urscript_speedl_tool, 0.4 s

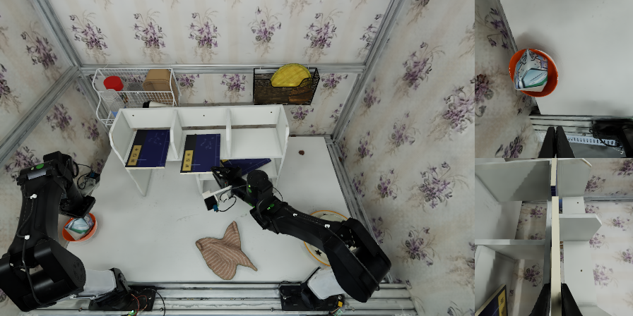R -76 604 462, -78 3 63, -2 -100 3, 8. L -506 681 344, -23 97 4, 95 24 -20, 0. Camera 864, 0 76 65, 100 0 0

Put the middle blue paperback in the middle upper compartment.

speedl(in_tool([-0.029, -0.006, 0.024, 0.00, 0.00, 0.00]), a=5) # right
rq_move(255) # right
speedl(in_tool([0.000, 0.000, 0.000, 0.00, 0.00, 0.00]), a=5) # left
rq_move(255) # left
